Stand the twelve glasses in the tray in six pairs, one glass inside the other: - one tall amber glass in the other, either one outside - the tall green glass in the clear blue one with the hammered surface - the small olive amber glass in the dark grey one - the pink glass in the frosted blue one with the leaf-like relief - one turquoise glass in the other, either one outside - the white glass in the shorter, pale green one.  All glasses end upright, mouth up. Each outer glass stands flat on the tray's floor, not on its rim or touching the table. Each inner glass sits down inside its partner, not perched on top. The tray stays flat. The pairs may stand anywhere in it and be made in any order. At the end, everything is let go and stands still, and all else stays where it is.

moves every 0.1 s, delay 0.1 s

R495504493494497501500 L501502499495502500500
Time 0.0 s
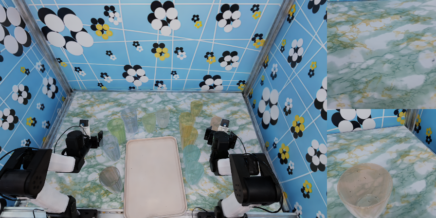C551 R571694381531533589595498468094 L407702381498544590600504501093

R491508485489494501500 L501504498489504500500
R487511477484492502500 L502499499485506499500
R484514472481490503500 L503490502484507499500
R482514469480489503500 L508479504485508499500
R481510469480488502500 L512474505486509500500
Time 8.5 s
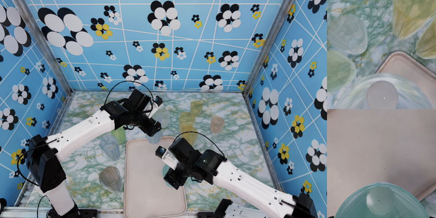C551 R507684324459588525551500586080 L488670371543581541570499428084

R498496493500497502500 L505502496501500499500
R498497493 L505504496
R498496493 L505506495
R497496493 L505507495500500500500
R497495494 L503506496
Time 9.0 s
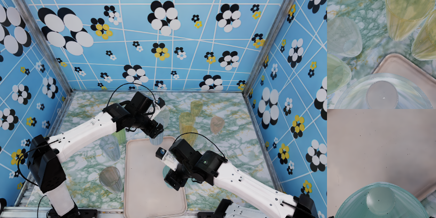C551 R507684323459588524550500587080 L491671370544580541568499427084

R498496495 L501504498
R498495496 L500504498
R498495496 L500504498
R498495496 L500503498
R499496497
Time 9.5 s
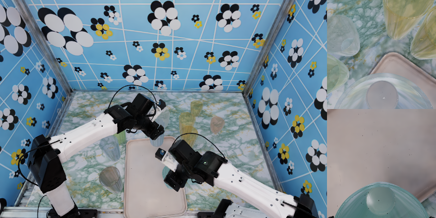C551 R507684322458588524549500587080 L491672369544580540568499427084

R499497498
R499499498
R500499499
hold
hold
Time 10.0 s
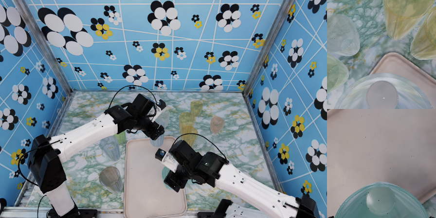C551 R506683321457587523548500588080 L492672369544580541569499428084

hold
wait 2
R498499489500498500500 L510504497501502499500
R497499477500495500500 L520509495502503498500
R493502470501494501500 L526517493502503498500
R493507470502495501500 L526524494501503498500
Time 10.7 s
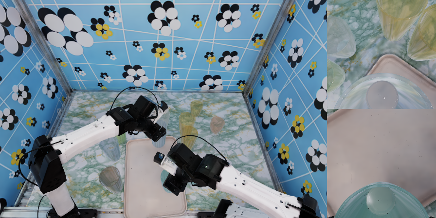C551 R504682316454586521544502590080 L495673368545579541567499426084

R497520478501497499500 L518529497
R499526486501499498500 L511528500500500500500
R501524497 L505522502500499501500
R502519502502502499500 L502516503
R500510504503502500500 L501510503
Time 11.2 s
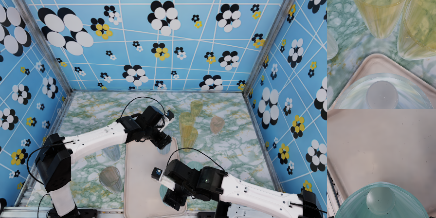C551 R504689306455588515537503593080 L500683365546580539565499424084

R498504505503501501500 L501506502
R498502505503501501500 L502503502
R499502504503501500500 L502502502
R502505503502501498514 L499505500498500502514
R505507502501501497513 L496508498497500503510
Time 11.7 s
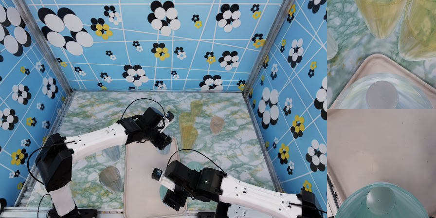C551 R504690307454587516538503593082 L500685365546580539566500425085

R506496501501501496508 L497497498497501503507
R507486500500501496500 L498485498498501502500
R513476504501505497500 L492479510499499501500
R518471509501509498500 L485477521500496500500
R528478515501515497500 L477483529499493501500
